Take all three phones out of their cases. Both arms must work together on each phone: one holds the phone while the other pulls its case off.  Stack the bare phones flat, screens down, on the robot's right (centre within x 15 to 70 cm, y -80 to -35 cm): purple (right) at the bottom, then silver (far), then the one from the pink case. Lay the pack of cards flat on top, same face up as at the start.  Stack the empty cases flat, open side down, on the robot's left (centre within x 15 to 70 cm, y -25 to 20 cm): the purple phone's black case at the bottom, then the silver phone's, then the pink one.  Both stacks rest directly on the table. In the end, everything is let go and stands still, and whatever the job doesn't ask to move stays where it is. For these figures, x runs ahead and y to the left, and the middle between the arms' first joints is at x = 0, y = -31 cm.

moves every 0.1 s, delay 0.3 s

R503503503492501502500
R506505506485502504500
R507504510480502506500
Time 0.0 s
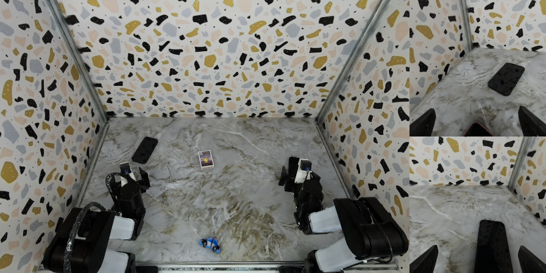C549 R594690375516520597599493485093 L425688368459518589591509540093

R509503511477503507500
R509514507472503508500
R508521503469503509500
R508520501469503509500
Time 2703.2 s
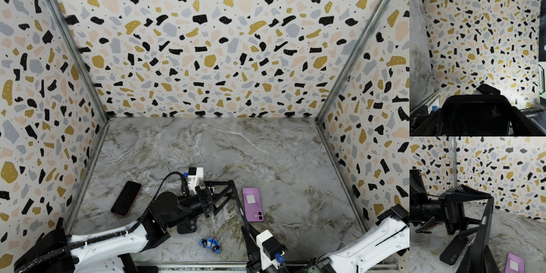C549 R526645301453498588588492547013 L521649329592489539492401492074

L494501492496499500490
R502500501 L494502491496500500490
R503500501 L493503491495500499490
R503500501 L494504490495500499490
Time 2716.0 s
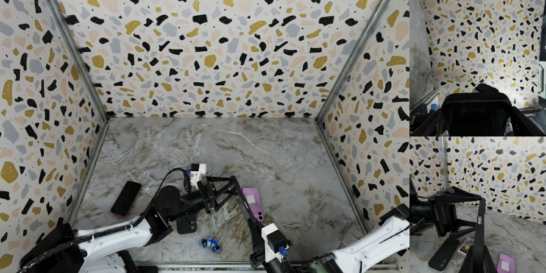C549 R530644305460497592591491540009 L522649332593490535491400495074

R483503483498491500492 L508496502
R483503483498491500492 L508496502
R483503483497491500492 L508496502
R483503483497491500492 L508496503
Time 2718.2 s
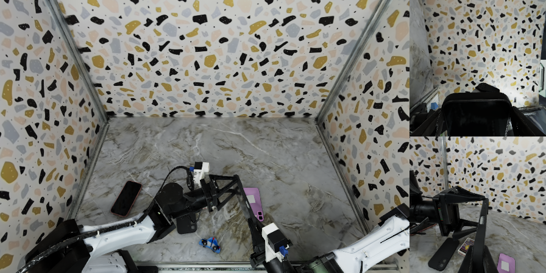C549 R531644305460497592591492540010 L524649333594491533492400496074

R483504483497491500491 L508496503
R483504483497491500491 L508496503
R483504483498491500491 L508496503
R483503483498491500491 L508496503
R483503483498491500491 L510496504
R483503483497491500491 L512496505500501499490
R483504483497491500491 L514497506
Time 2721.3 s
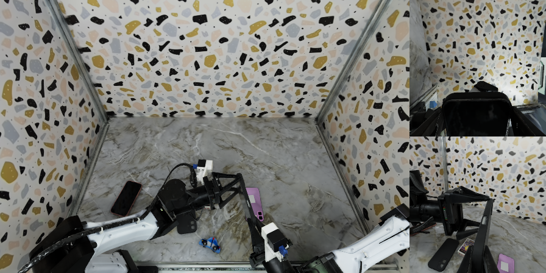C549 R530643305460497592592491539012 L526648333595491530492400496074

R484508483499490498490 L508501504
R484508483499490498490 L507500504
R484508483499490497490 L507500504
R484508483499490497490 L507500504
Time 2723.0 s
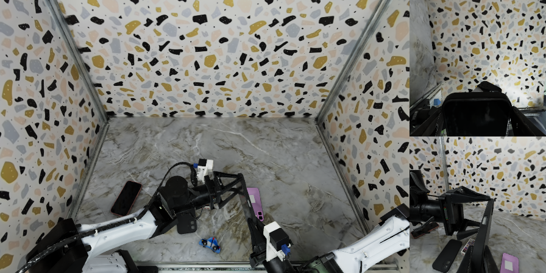C549 R530643305460497592592497540012 L527648333595497530497400499074

R483509483501490493490 L507500504
R483509483501490493490 L507500504
R483509483501490493490 L506500504
R483509483501490493490 L506500504
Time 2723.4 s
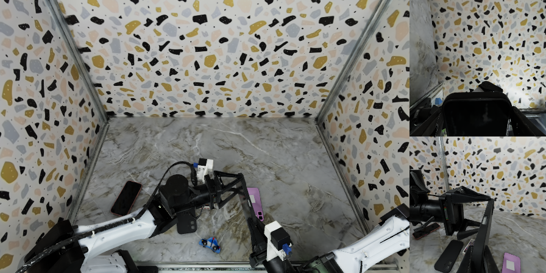C549 R530643305460497592592499540012 L527648333595499530499400499074

R483509483501490493490 L506500504
R483508483501490493490 L507500504
R483508483501490493490 L506500504
R483508483501490493490 L506499504
R483508483501490493490 L506499504
R483508483501490493490 L506499504
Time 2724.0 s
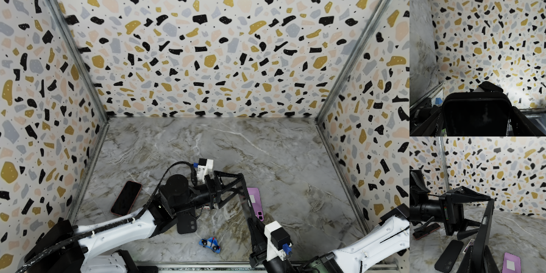C549 R530643305460497592592499540012 L527648333595499530499400500074

R483508483501490493490 L506499504502498498490
R483508483501490493490 L506499504503498495490
R483508483501490493490 L506499504503498493490
R483508483501490493490 L506499504504498490490
R483507482501490494490 L505499503505498488490
R483507482500490496490 L504498503505498488490
R482506482499490498490 L503498502503497490490
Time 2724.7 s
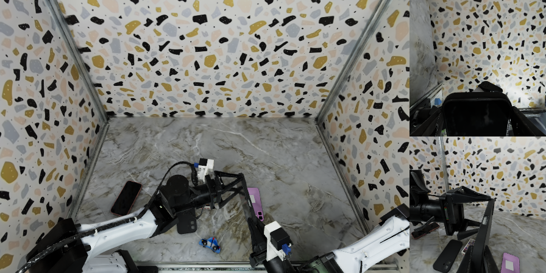C549 R531643305461497592592497539012 L527648333596497529497400499074

R482505482497490501490 L502498502502497493490
R482505482496490503490 L502498502501497495490
R483504482496490504490 L502498502501497496490
R483504482496490504490 L502498502501497497490
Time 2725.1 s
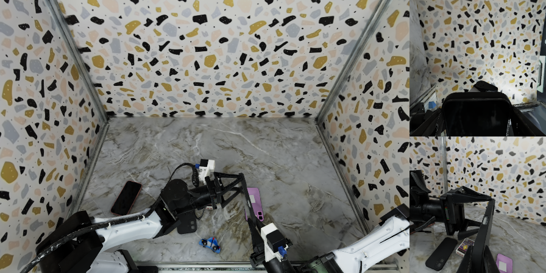C549 R531644305460497592591488539012 L528648334595488528489401495074

R483504482496490504490 L502498502501497497490
R483504482496490504490 L502498502501497497490
R483504482496490504490 L502498502501497497490
R483504482496490504490 L502498502501497497490
R483504482496490504490 L502498502501497497490
R483504482496490504490 L502498502501497497490
R483504482496490504490 L502498502501497497490
R483504482496490504490 L502498502501497497490
R483504482496490504490 L502498502501497495490
R483504482496490504490 L502498502502497493490
R483504482496490504490 L502498502502497491490
R483504482495490505490 L502499502502497490490
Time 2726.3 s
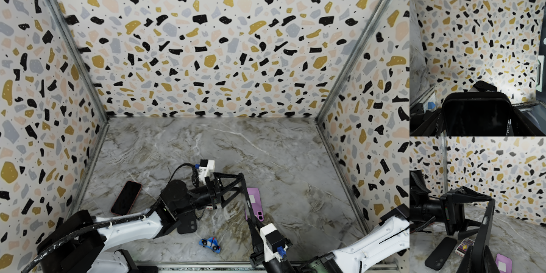C549 R530644305460497592591488539012 L528648334595487528488401495074

R483504482494490507490 L502498502502497492490
R483503482494490508490 L501498502501497494490
R483502482493490510490 L501497502500497496490
R483502482493490510490 L501497502500496496490
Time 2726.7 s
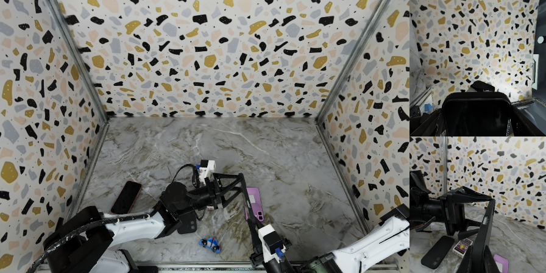C549 R530645305460497592591482539012 L528648334594482528483402493074

R483501482493490510490 L501497502500497496490
R483501482493490510490 L501497502500497496490
R483502482493490510490 L501497502500497496490
R483501482493490510490 L501497502500497496490
R483501482493490510490 L501497502500496496490
R483502482493490510490 L501497502500496496490
R483502482493490510490 L501497502500496496490
R483502482493490510490 L501497502500497496490
R483501482493490510490 L501497502500497496490
R483501482493490510490 L501497502501497494490
R483501482493490510490 L501497502501497492490
R483501482493490510490 L501497502502497491490
R483501482492490512490 L500497502502497490490
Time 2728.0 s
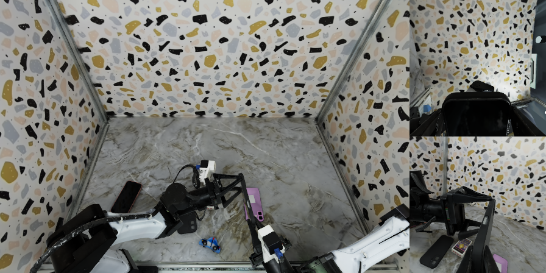C549 R530645305460497592590481539012 L528649334594481527482402492074

R483501482491490513490 L500497502501496492490
R483500482491490514490 L500497501501496494490
R483500482490490515490 L500496502500496495490
R483499482490490515490 L500496502500496495490
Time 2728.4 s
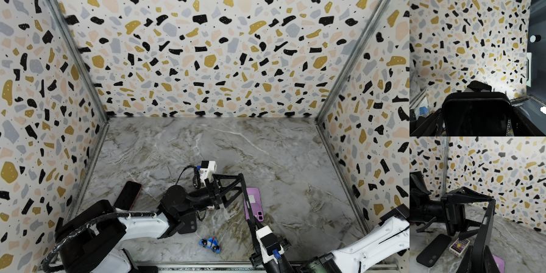C549 R530645305460497592590477538012 L529649334593476527477403491074

R483499482490490515490 L500496502500496495490
R483499482490490515490 L500496502500496495490
R483498482490490515490 L499495501500496495490
R482497482490490515490 L499494501500496495490
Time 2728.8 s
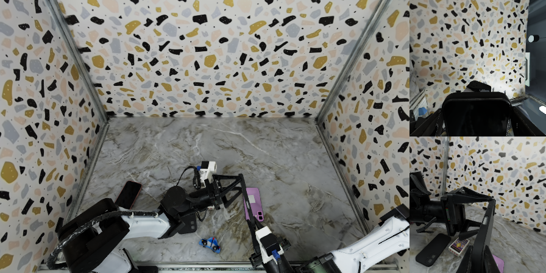C549 R530646305460497592589477538012 L529649334593475527477403491074

R482497482490490515490 L499494501501496495490
R482496482491490515490 L499493501501496495490
R482496482491490514490 L499493502501496495490
R482496482491490514490 L499493502500496495490
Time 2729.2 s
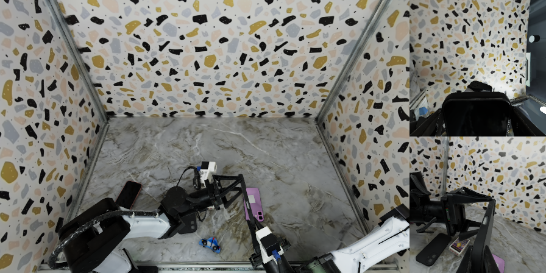C549 R530646305460497592589477538013 L529650334593475527477403491074

R483496482491490515490 L499493501500496495490
R483497482490490515490 L500493502500496495490
R483497482490490515490 L500494502500496495490
R483498483490490515490 L500495502500496496490
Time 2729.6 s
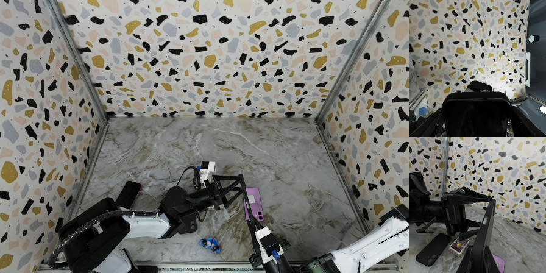C549 R530646305460497592589477538013 L529649334593475527477403491074

R483498482490490515490 L500495502500496496490
R483498482490490515490 L500495502499496499490
R483498482490490515490 L500495502498496503490
R483498483490490515490 L500495502497496506490
R483498483491490514490 L500495502496496508490
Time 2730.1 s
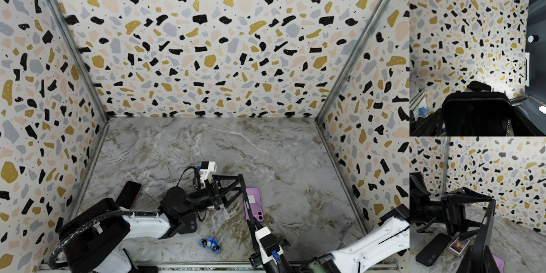C549 R530646305460497592589477538013 L529649334593475527476403491074

R484498483492491511490 L502494503496497509490
R485498484493491509490 L504494504497497509490
R485499485495491506490 L505494505498497507490
R486501485496491504490 L505495505499497504490
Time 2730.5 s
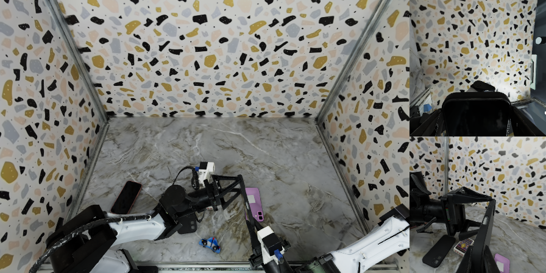C549 R530645305459497591590484540013 L528650333594483528484402494074

R485502485496491503490 L505496505
R485502485497491502490 L505496505
R485503485497491502490 L505496505
R485503485497491502490 L505496505
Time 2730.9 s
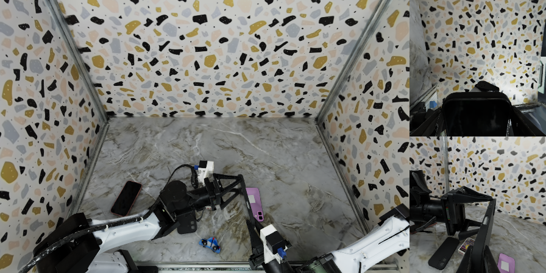C549 R530644304459497591591490540013 L527649333595490529491401496074

R485503485497491502490 L505497505
R486504485497491502490 L505498505
R486504485497491502490 L505498505
R486505485497491502490 L505499505
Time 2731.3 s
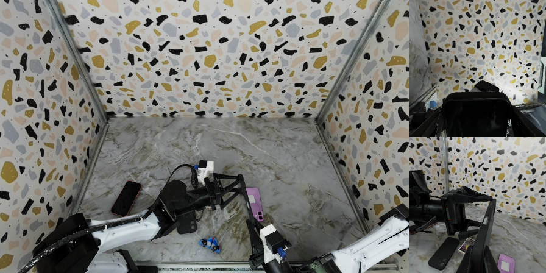C549 R530644304459497591591490540013 L527649333595490529491401496074

R486505485497491502490 L505499505
R486505485497491502490 L505499505
R486506485497491502490 L505499505
R486506485497491502490 L505497505
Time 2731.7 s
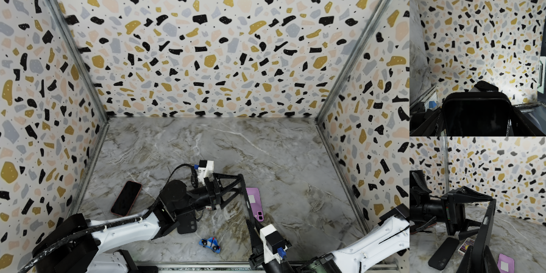C549 R530644304459497591591489540013 L527648333595489529490401496074

R486506485497491502490 L504496505
R486506485497491502490 L504494505
R486506485497491502490 L504492505
R486506486497491502490 L504492505
R486506485497491501490 L504492505
R486507485497491501490 L504493505
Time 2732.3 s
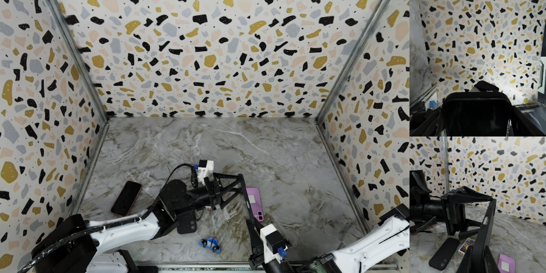C549 R530644304459497591591490540013 L527648333595490529491400496074

R486507486498491501490 L504493505
R486507486498491500490 L504492505501498498490
R486507485498491500490 L504492505501498498490
R486507485498491500490 L504492505501498498490
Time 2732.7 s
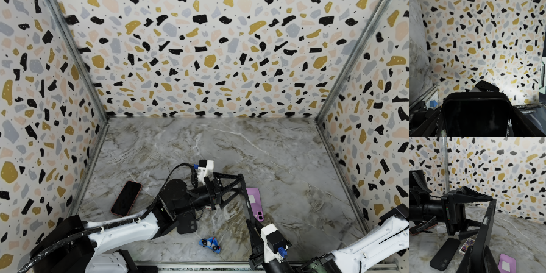C549 R530643304459497591591491540013 L527648333595491529492400496074

R486507485498491500490 L504493505501498498490
R486507486498491500490 L504493505501498498490
R486507486498491500490 L504493505501498498490
R486507485498491500490 L504493505501498498490
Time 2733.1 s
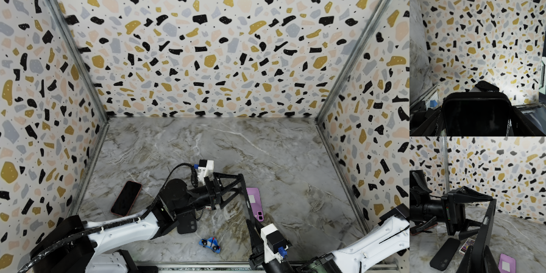C549 R530643304459497591591491540013 L527648333595491529492400496074

R486508485498491501490 L504493505501497498490
R486508486498491501490 L504493505501497498490
R486508486498491501490 L504491505501497498490
R486508485498491501490 L504489505501497498490
R486507486498491500490 L504487505501497498490
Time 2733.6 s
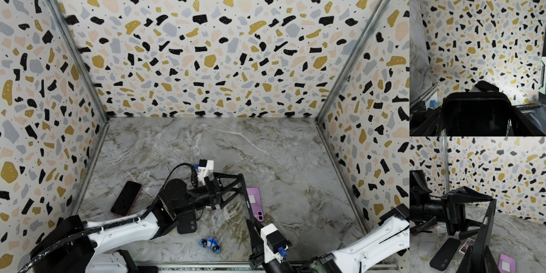C549 R529643304459497591591491540013 L527648333595491529492400496074

R486507486498491500490 L503485504501497498490
R486508486498491500490 L503485505501497498490
R486508485498491500490 L503486505501497498490
R486508486498491499490 L504486505501498497490
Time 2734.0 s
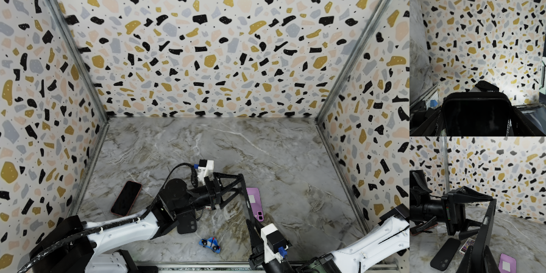C549 R530643304459497591591492540013 L527648333595492529493400497074

R486508486499491499490 L504486505502498496490
R486508486499491498490 L504485505502497496490
R486508486499491498490 L504485505502497496490
R486508486499491498490 L504485504502498496490
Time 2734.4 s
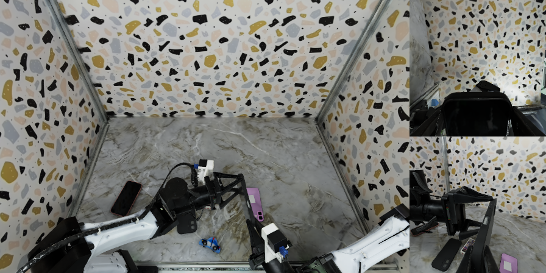C549 R530643304459497591591494540013 L527648333595494529494400497074

R486508485499491498490 L503485505502497496490
R486508485499491498490 L503485505502497496490
R486508486499491498490 L504485505502498496490
R486507486499491498490 L504484505502497496490
R486507485499491498490 L504484504502498496490
R486507485499491498490 L503484504502498496490
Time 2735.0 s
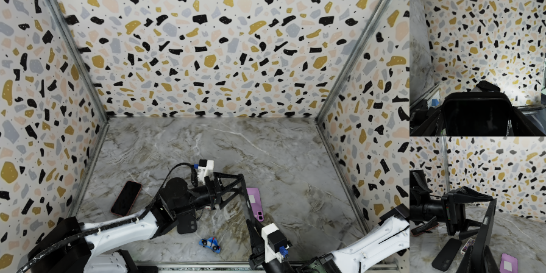C549 R530643304459497591591494540013 L527648333595494529494400498074

R486507486499491498490 L503482504502497495490
R486507486499491498490 L503480504502497495490
R486507485499491498490 L503478504502497495490
R486507485499491498490 L502476504502497495490
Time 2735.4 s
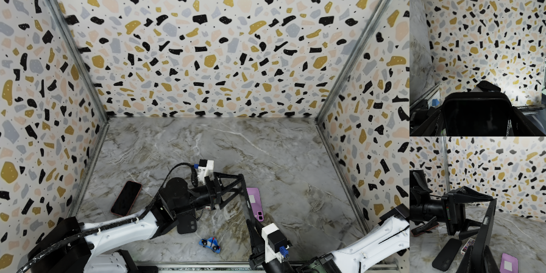C549 R530643304459497591591494540013 L527648333596494529495400498074

R486507485499491497490 L502476504502497495490
R486507485500491497490 L503476504503498494490
R486507485500491496490 L503476504503498494490
R486506485500491496490 L503475504503498493490
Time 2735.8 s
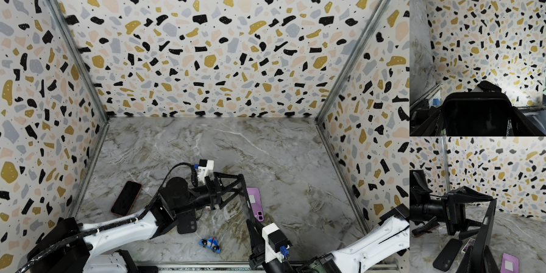C549 R530643304459497591591495540013 L527648333596496529496400498074

R486506485500491496490 L503475504503498493490
R486506485500491496490 L503475504503498493490
R486506485500491496490 L502475504503498493490
R486506485500491496490 L502475504503498493490
R486506485500491496490 L502475504503497493490
R486506485500491496490 L503475504503498493490
R486506485500491496490 L502475504503498493490
R486506485500491496490 L502475504503498493490
R486506485500491495490 L503475504503498493490
R486506485500491495490 L500500500500500500490
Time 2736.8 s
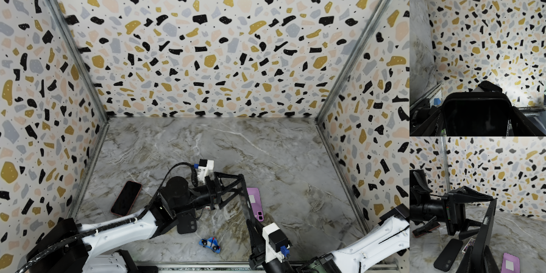C549 R530643304459497591591496540013 L527648333596497529497400498074

R486506485500491495490
R486507485500491496490
R486506485500491495490
R486506486500492495490
R486506486500492495490
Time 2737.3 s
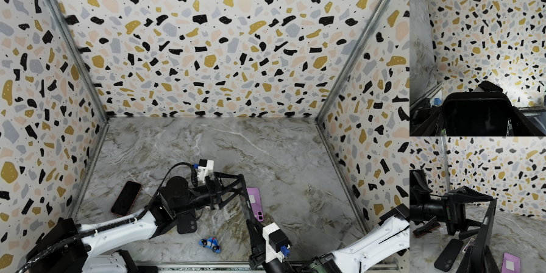C549 R530643304459497591591497541013 L527649333596497529497400499074

R486506486500492495490
R486506486500492495490
R486506486500491495490
R486506486500492495490
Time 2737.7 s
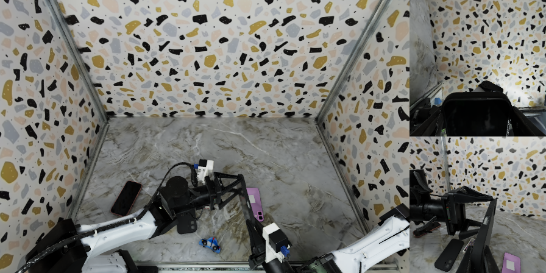C549 R530643304459497591591497541013 L527649333596497529498400499074

R486506486500492495490
R486506486500492495490
R486506486500492495490 L502497502
R486506486500492495490 L502495504501499497490
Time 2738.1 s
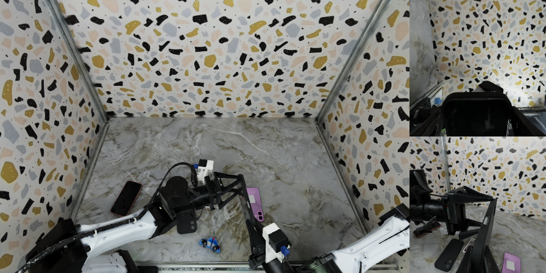C549 R530644304459497591591497541013 L527649333596497529498400499074

R486506486500492495490 L502492505501498496490
R487506486500492495490 L502490507502498495490
R487506486500491495490 L502489509502498494490
R487506486500492495490 L502486510503498494490
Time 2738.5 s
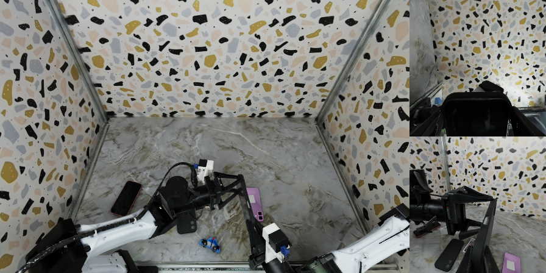C549 R530644304459497591591497541013 L527649333596498529498400499074

R486506486500492495490 L502484511503497493490
R486505486500491495490 L502482513503496492490
R486505486500491495490 L501482513503496492490
R486505485500491496490 L501482512503495493490
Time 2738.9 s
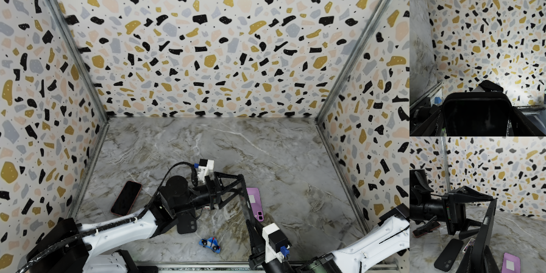C549 R530644304459497591591497541013 L527649333596497528497400498074

R486506485500491496490 L500483511503495493490
R486506485499491497490 L500483512502495494490
R486507485499491497490 L500485512502495494490
R486508485499491497490 L501486512502495494490
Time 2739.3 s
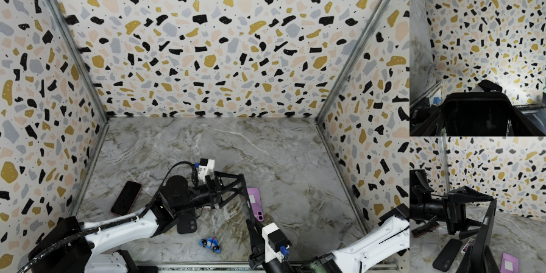C549 R530643305460497591591495540013 L527648333596495527496400498074

R486508485499491497490 L501485512502495494490
R486508485499491497490 L501486512502495494490
R486508485499491497490 L500486512502495494490
R486508485499491497490 L500485512502495494490
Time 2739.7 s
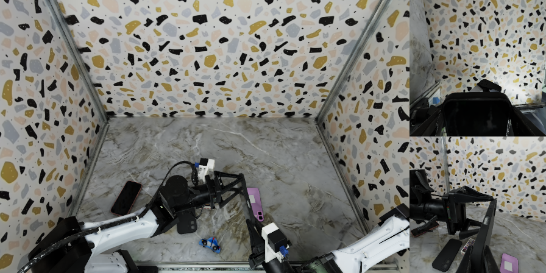C549 R530643305460497591591494540013 L527648333596495527495400498074

R486508485499491497490 L500486512502494495490
R486508485499491498490 L500486512502494495490
R486508485499491498490 L500485512502494494490
R486508485499491497490 L500486512502494494490
R486508485499491498490 L501488510502494494490
R486508485499491498490 L502491509502494495490
R486508485499491498490 L503494508502494495490
R487509485499491498490 L503497507502494495490
R487509485499491498490 L503497508501494495490
R486510485498491499490 L503500507501494496490
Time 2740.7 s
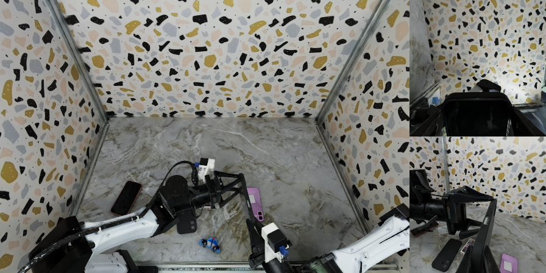C549 R529643304460497591591494540013 L527648333596494526495400497074

R486510485498491499490 L503503505501494496490
R486510485498491499490 L503504505501494496490
R486510485498491500490 L503504505501494497490
R485509485498491500490 L502503505500494497490
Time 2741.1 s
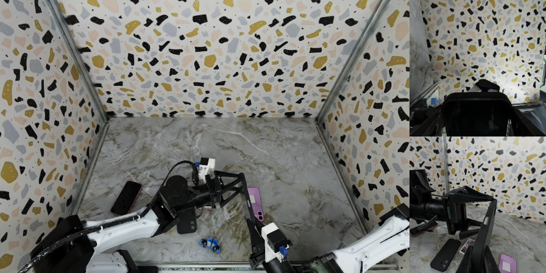C549 R530643305460497591591492540013 L528647333596493526493400497074

R485509485497491501490 L502503505500494498490
R485509485497491501490 L502503505500494498490
R485509485497491501490 L502503505500494498490
R485509485497491501490 L502503505500494498490
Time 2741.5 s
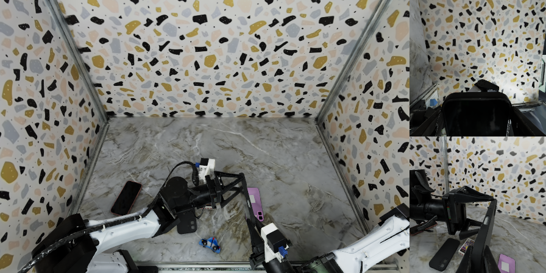C549 R530643305460497591591491540013 L528647333596491527492400496074

R485509485497491501490 L502503505500495498490
R485509484497491501490 L502503505500495498490
R485509484497491501490 L502503505500495498490
R485508485497491501490 L502503505500495498490
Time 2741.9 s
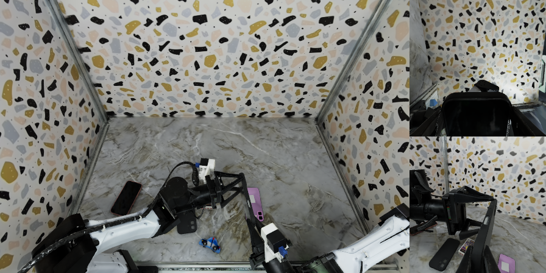C549 R530643305460497591591491540013 L528647333596491527492400496074

R485508484497491501490 L502502505500495498490
R485507484497491501490 L502502505500495498490
R485507484498491501490 L502501505500495498490
R485507484498491500490 L502501505500495497490
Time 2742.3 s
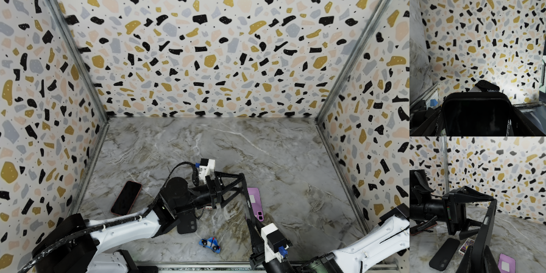C549 R530643305460497591591491540013 L528648333596492527492400496074

R485507484498491500490 L502501505500495497490
R485507484498491500490 L502501505500495497490
R485507484498491500490 L502501505500495498490
R485507484497491501490 L502501505500495498490
R485507484497491501490 L502502505500495498490
